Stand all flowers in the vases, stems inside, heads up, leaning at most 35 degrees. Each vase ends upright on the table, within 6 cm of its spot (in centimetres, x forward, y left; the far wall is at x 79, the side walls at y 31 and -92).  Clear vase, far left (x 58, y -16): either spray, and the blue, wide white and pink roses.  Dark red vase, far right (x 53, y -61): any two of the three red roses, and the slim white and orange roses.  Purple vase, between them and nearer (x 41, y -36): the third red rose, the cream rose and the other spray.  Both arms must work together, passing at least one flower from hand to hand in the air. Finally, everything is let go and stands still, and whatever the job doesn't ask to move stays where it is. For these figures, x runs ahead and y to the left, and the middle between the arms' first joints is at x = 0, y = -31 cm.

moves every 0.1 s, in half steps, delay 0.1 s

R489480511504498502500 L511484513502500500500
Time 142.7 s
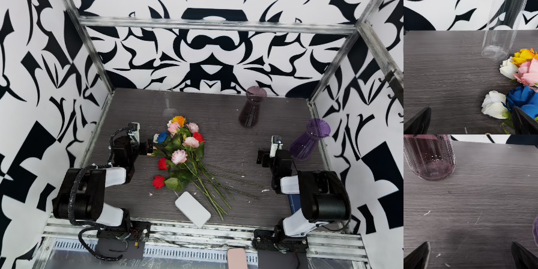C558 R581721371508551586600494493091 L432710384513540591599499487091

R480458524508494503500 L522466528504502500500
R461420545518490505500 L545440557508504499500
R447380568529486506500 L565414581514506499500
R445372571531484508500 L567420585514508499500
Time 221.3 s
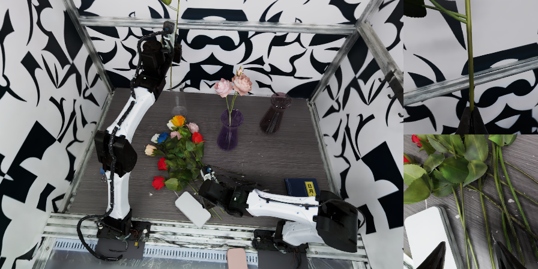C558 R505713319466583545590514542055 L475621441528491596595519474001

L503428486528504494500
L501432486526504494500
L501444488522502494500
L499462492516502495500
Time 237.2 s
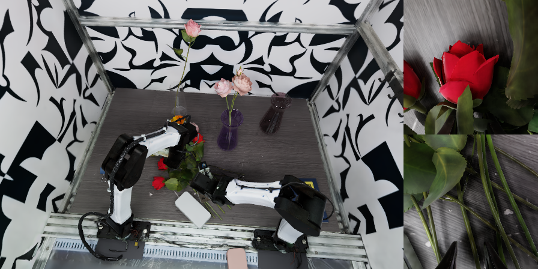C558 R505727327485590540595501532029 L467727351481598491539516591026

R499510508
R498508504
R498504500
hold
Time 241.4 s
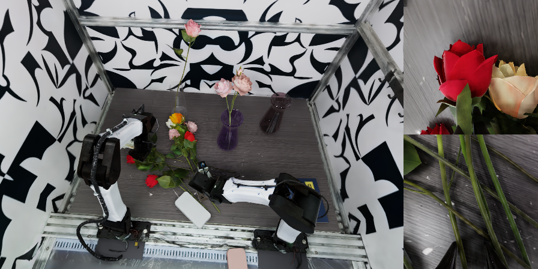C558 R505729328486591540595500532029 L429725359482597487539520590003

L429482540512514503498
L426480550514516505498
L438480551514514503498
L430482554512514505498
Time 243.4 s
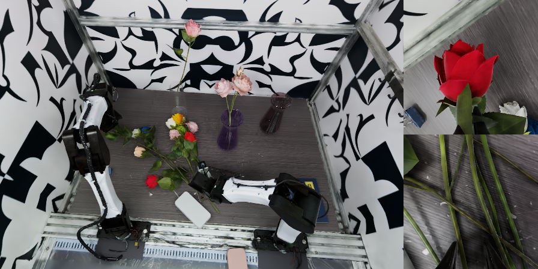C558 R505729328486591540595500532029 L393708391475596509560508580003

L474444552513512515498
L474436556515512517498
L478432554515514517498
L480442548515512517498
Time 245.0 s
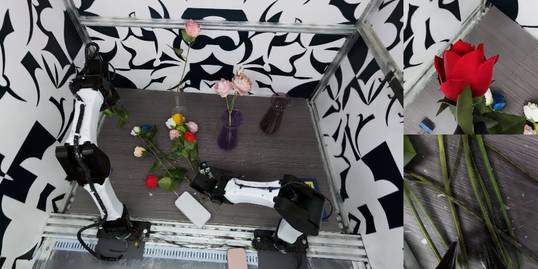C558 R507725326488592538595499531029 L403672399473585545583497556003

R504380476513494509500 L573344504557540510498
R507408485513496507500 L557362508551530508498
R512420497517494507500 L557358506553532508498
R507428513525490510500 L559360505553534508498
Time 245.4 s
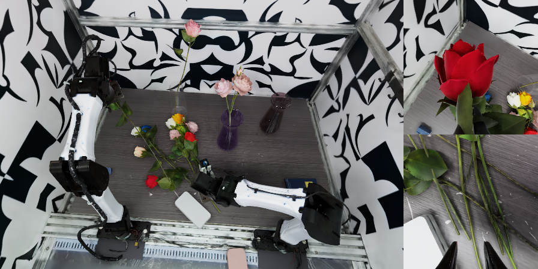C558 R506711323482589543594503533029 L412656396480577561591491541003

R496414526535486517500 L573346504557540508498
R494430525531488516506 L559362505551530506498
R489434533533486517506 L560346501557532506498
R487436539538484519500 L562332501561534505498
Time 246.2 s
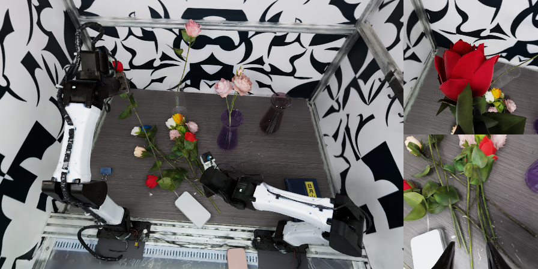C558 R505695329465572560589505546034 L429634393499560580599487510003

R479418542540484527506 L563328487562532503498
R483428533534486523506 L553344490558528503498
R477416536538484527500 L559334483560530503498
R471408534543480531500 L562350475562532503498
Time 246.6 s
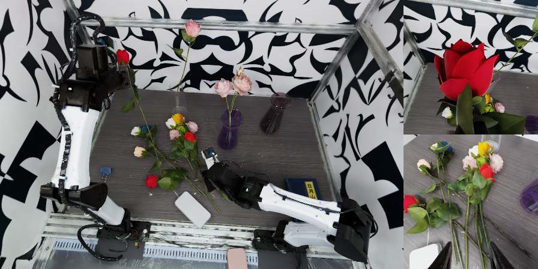C558 R504688334457561567586505551040 L437623392510550586599488496003

R471400540547478534500 L576354468568538503498
R476410530538480529500 L560382473558532501498
R470398530543478533505 L560404469560532499498
R470392528547476534505 L566418469566534499498
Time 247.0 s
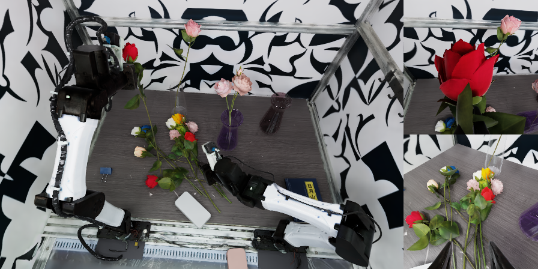C558 R502681340448547571582504557042 L446615387523538590597491479003

R476408522539480531500 L556428473558528499498
R476400522543478531500 L562416467566532497498
R474390524547476534500 L565404465574534494498
R478406520540480529500 L553414466564528495498
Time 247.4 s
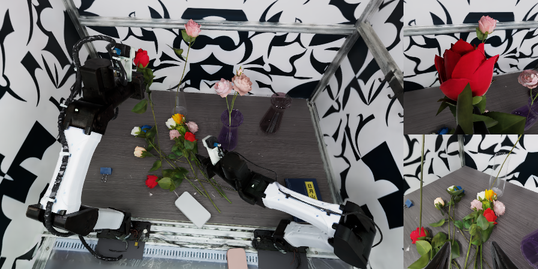C558 R500672345438530573577504563044 L456620383536530588593495463003

R476408520542480529505 L561410459568532495498
R471410518542478527505 L559406459570532492498
R475418514538480525500 L553418458564530493498
R475422516534484523500 L549414458562528493498
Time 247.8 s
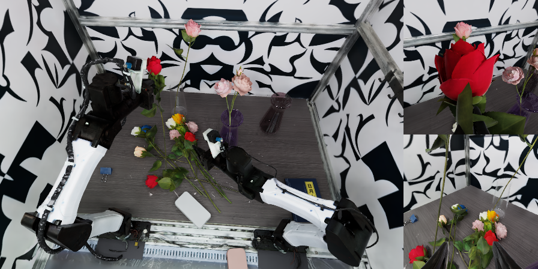C558 R498666351432515572573502568049 L465623379550519585586501449003

R473422512530486522500 L541410461561524491498
R471424512528488520500 L539414459559522491498
R475422514526490520500 L533416459556520492498
R481420508526490520500 L523414464551516490498
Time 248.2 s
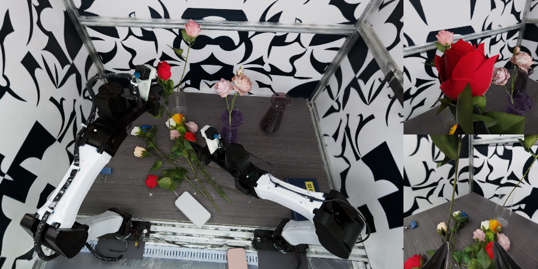C558 R494664354429509570570500571049 L472623376559510580580508440003

R485424507524492518500 L517414465547514490498
R484432505521494516500 L515418465545512488498
R483436507519494515500 L515422465545512490498
R483440507517494513500 L515426465543512491498
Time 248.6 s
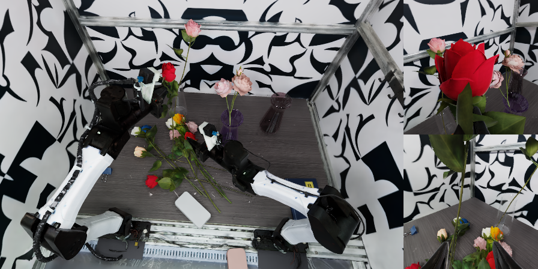C558 R492662356428506569569500572049 L474623375563506577577511437003

R483440507517494513500 L513426465543512491498
R486442505517496513500 L509424467541510489498
R492444501517496513500 L504422470539506489498
R496446496517496513500 L500420470537504489498
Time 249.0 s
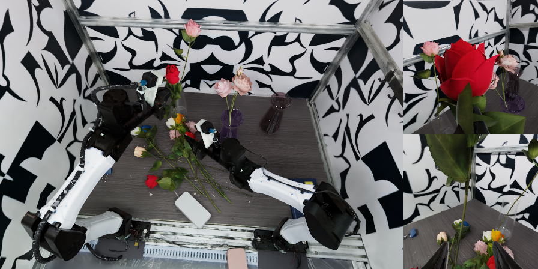C558 R490662357428506569569500572049 L477623374566504575574513434003

R498446496517496513500 L498422472535504489498
R498446496515496513500 L496424472533502489498
R498446496515496513500 L496426474533502487498
R498448496515496511500 L496426474533502487498
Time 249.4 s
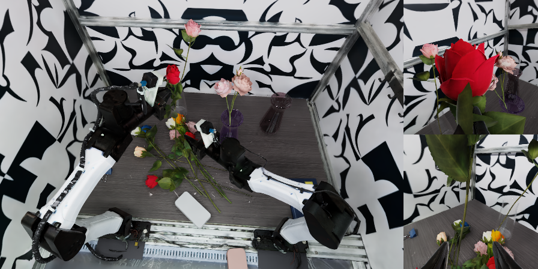C558 R490662357428505569569500572049 L477623374566503575574514434003

R498448496515496511500 L494426474533502487498
R498448496515496513500 L494426474533502489498
R498448496515496513500 L494426474533502489498
R498448496515496513500 L494428474533502489498
R498448496515496511500 L494426474531502489498
R498448496515496511500 L494428474531502489498
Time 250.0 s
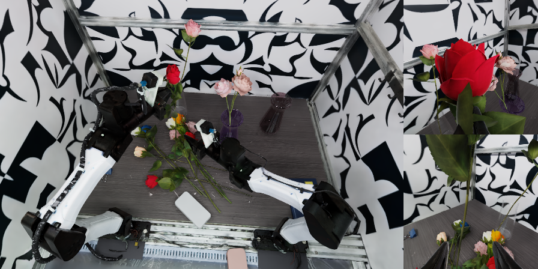C558 R490661357428505569569500573049 L477623374566503575574514434003

R498450496515496511500 L494428474531502489498
R498454496513498511500 L494428474531502489498
R498456496513498509500 L494428474531502489498
R498458496513498509500 L494428474531502489498
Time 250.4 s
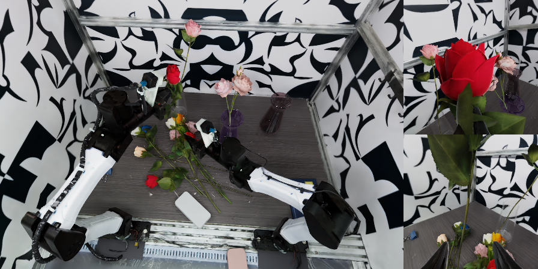C558 R490660357427504569569500573049 L477622373566502575574514434003

R498458496513498509500 L496430478531502489498
R500460496511498509500 L499442484527502490498
R500460496511498509500 L502460494519502492498
R500460496511498509500 L502474500514500495498
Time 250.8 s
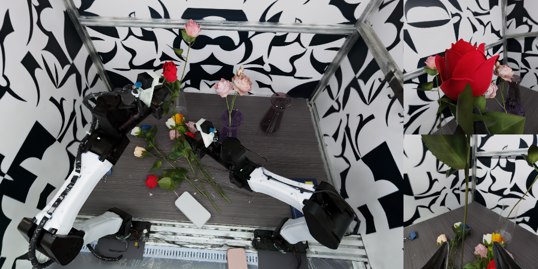C558 R490660357427503569569499573049 L476616370567494574574518435003

R498460496511498509500 L502476500512500495498
R498460496511498509500 L502476502512500495498
R500464496511498509500 L500476502512500495498
R500468496509498507500 L500476502512500495498
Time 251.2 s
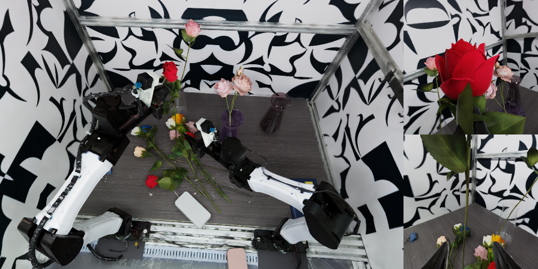C558 R490659357427502569569499573049 L476616370567494574574518435003

R500472496509498507500 L500476502512500495498
R500474496508498505500 L500476502512500495498
R500474496508498505500 L500476502512500495498
R500476496508498505500 L500478502512500495498
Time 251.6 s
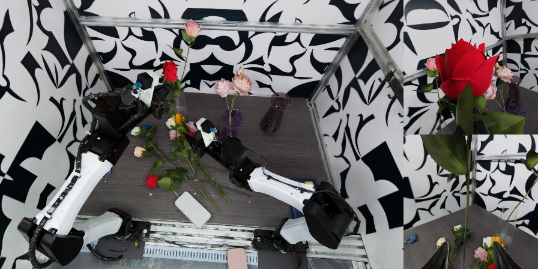C558 R490658357427501569569499573049 L476615370567493574573518435003

R500476496506498506500 L500484502508500495498
R500476496506498506500 L500492504
R500476496506498506500 L500498504
R500476496506498506500 L500502504
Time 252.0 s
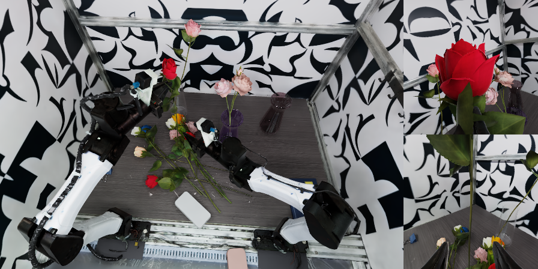C558 R490658357427501569569499573049 L476613370567489573574520435003

R500476496506498506500 L500502504
R500476496506498506500 L500502504
R489476507508498505500 L500502504
R478476520509498507500 L500502504
R463480537509498507500 L500502504
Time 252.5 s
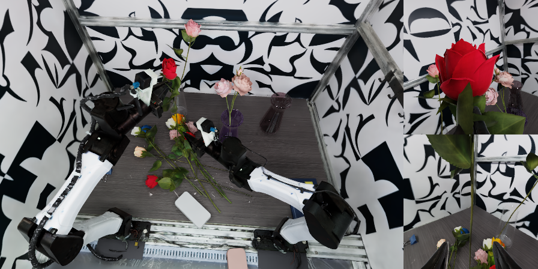C558 R488656358427498568568499573049 L476613370567489573574520435003

R457492544506498506500 L500502504
R461496541504500504500 L500504504
R468492533 L500504504
R474488526504500504500 L500504504
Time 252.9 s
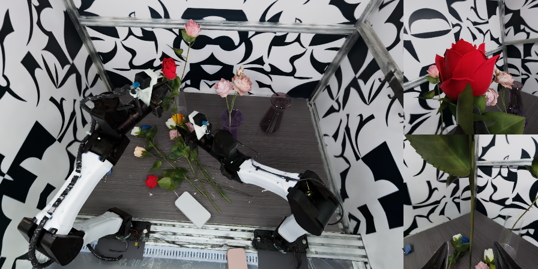C558 R482656365427496568568499574049 L476613370567489573574520435003

R478488522504500504500 L500504504
R481494520 L500502504
R485500517 L500502504
R489500513 L500504504
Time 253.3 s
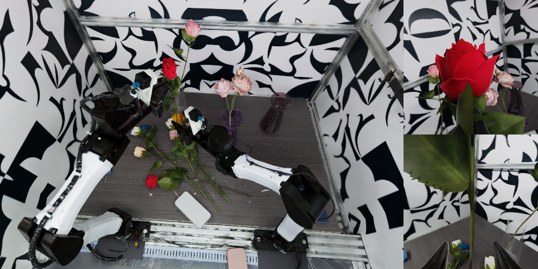C558 R479654368427494568568499573049 L476613370567489573574520435003

R489500513502500500491 L500502504
R489500513502500500491
R487500515502500500495
R489502511
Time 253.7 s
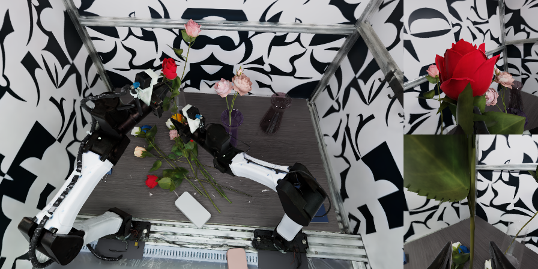C558 R477654370427493568568499574040 L476613370567489573574520435003

R493502509
R496504504
R498504504
R498504502
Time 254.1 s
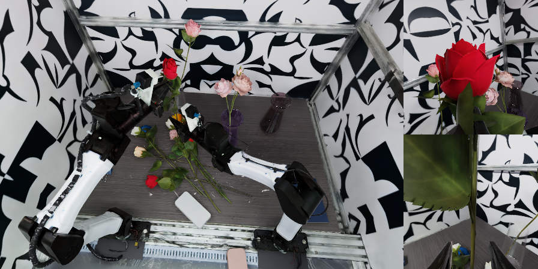C558 R476654371427493568568498574040 L477613370567489573574520435003

R498504502
R498504502
R498506502
R498504504
R498504502
R498504502
R498504502
R498504502
R498504502
R498504502
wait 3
R500496500
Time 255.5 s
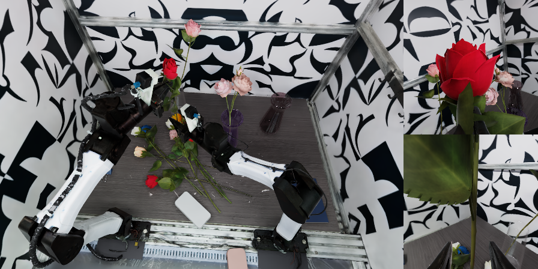C558 R476654371427493568568498573040 L477613370567489573574519435003

hold
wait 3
R500500500500500500460
R500500500500500500460
R500500500500500500482
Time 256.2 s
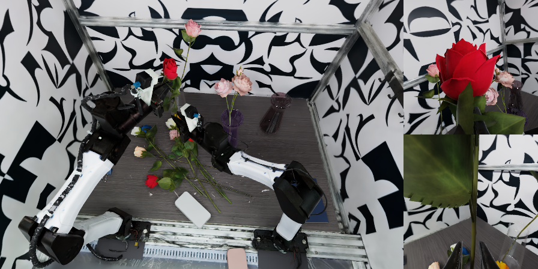C558 R476654371427493568568498573003 L477613370567489573574519435003

hold
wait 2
L500500498500500500531
L500500498500500500531
L498500498500500500521
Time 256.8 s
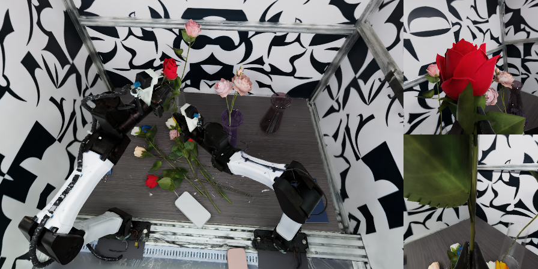C558 R476654371427493568568498573003 L477613370567489573574519435032

L498500498
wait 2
L484502481
L467506463
R508482499 L449512442
R514466499502500500498 L440526431496498500500
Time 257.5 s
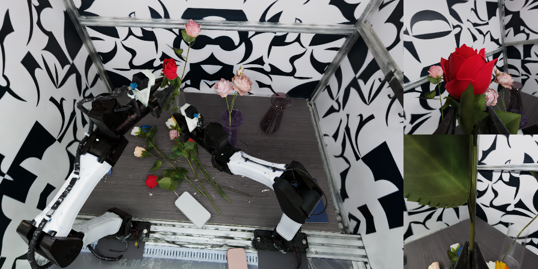C558 R476654371427493568568498574003 L472611366567486573574520436032

R520454498504500498498 L449538438492500503500
R530434494 L464558457484498499500
R539412489506498498498 L474574474476496498500
R545392484508498497498 L479586484470496496500
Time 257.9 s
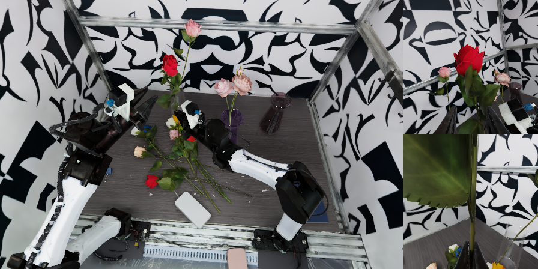C558 R478649372426493567568496573003 L464612355565483574576520438032

R537412483506498498498 L484572495474496498500
R535424483504498496498 L488572501473492494500
R535436485501500492498 L494580506469488490500
R541432489501500490498 L495592510465484487500
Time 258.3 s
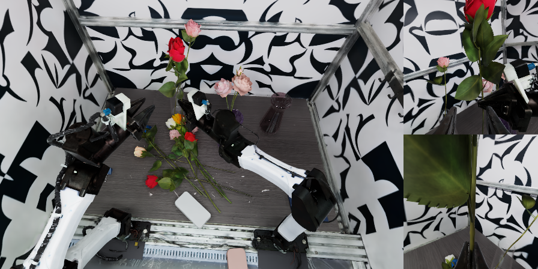C558 R483635371426489567567493574003 L462618353563487577578512439032

R539436487501500492498 L495578510469486490500
R547430482502504494498 L489576513471482488500
R553434484502508494498 L489578511471482488500
R561432487501512492498 L491590509467480487500
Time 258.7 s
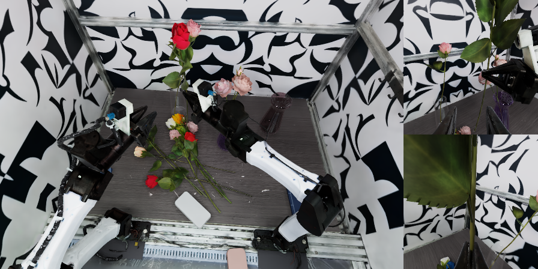C558 R488624371427489568568490572002 L462627353558493581582499442032

R553446488502512494498 L491574509473484490500
R559446489502516494498 L489572511473482488500
R565450491501520492499 L487576511471480488500
R580446498501528492498 L491586507469480486500
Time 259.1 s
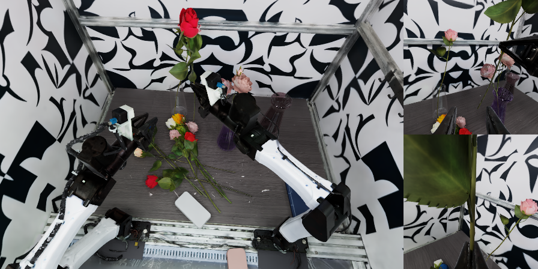C558 R495615371430488571572486568002 L461634352552497586585487448032

R572452494502524494499 L491576507473482490500
R576452492504524496499 L489582509471480490500
R582454493502526494499 L487584507469480488500
R590454497502528494499 L486592505467480487500
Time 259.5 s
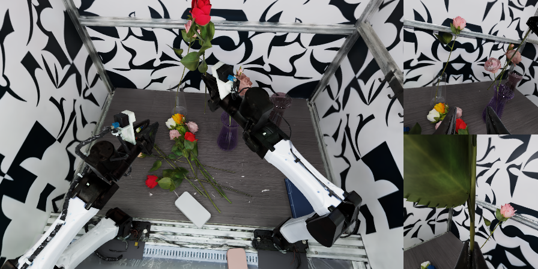C558 R504608372438487578578482559002 L460642353546503589586475456032

R600462494502526494499 L486604503463476483500
R606476490502522496499 L486614503458474481500
R581492488500516496499 L486596503465478487500
R559514487498508496499 L482600503463474485500
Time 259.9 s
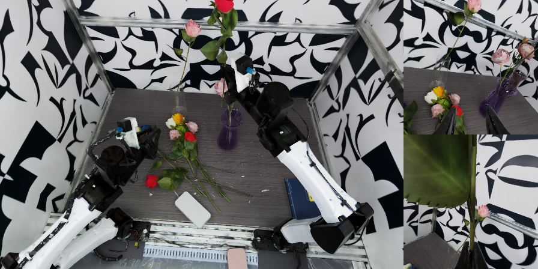C558 R520600373449483585586480547002 L460653353539513591586461469032

R539540491494500494499 L482606501461472483500
R522548496492498495499 L488596499467478489500
R514532497494498496499 L486606499463476489500
R505514488 L484612499461474485500
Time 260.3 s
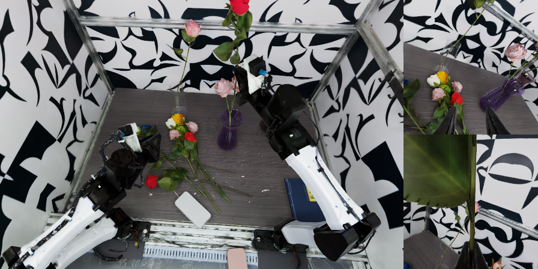C558 R525604374450486586586479546002 L459662353532522592584449483032

R505506486 L486598499467480491500
R503506486 L484608497463478489500
R503506488 L484612495461476485500
R505506488 L485596493467480491500
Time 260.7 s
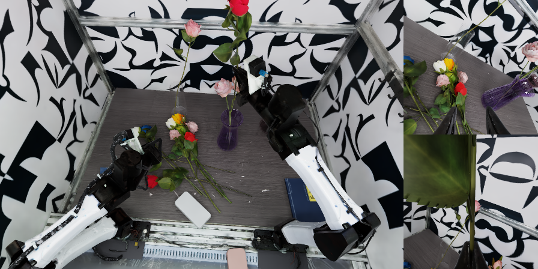C558 R524604373449486585585479547002 L458675353526534591578438501032

R505506488 L485608491463478491500
R505506488 L485610489461476487500
R505506488 L485596491467480491500
R505506488 L483606491463480493500
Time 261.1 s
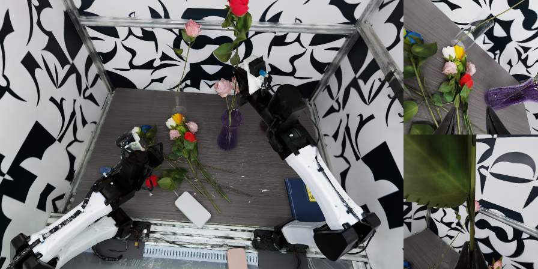C558 R524604373449486585585479548002 L458684353522544587572433515032

R505506488 L481604491463478493500
R505506490 L483596491466482497500
R505506492 L480592496468484503500
R504508494 L480584498470486506500
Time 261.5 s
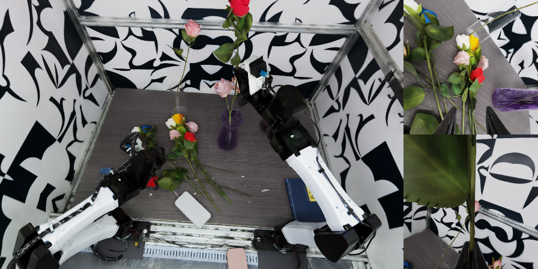C558 R525604373449486585585479548002 L458694354517554582567433530032

R503508492 L480578500473488508500
R503508492 L482568497475490508500
R503508492 L484552497481492508500
R503508492 L486542497485494509500
